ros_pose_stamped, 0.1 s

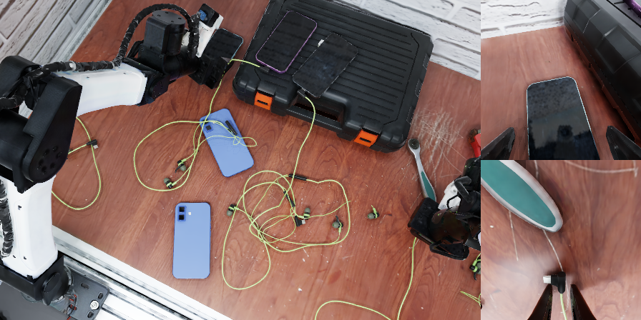R 385 -297 14, 3 -1 -100, -19 -98 0, 21. L 569 252 35, 78 -24 -58, -29 -96 1, 94. Camera 149 1 758, 28 12 -95, 42 -91 1
right_pose: {position: {x: 0.3854, y: -0.2968, z: 0.0139}, orientation: {x: 0.995, y: -0.097, z: 0.016, w: 0.003}}
right_gripper: {position: 0.0208}
left_pose: {position: {x: 0.5692, y: 0.2523, z: 0.0346}, orientation: {x: 0.880, y: -0.126, z: 0.452, w: 0.072}}
left_gripper: {position: 0.0941}

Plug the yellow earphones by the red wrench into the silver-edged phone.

right_pose: {position: {x: 0.3854, y: -0.2968, z: 0.0140}, orientation: {x: 0.995, y: -0.096, z: 0.017, w: 0.003}}
right_gripper: {position: 0.0206}
left_pose: {position: {x: 0.5690, y: 0.2513, z: 0.0267}, orientation: {x: 0.881, y: -0.127, z: 0.450, w: 0.072}}
left_gripper: {position: 0.0946}
